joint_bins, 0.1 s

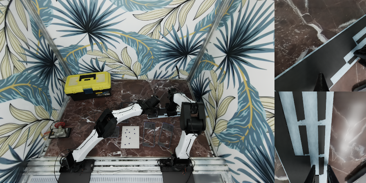R joints -2 110 72 -52 0 83, 342 -314 21, 0 1 -100, -100 -8 0, 19. L joints -56 147 125 -34 -1 -31, 361 -212 28, 32 -46 -83, -47 -84 28, 0. Camera -110 -61 878, 62 -1 -78, -1 -100 0

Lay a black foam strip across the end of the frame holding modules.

128 130 129 127 128 128 53 128 131 131 126 128 128 0
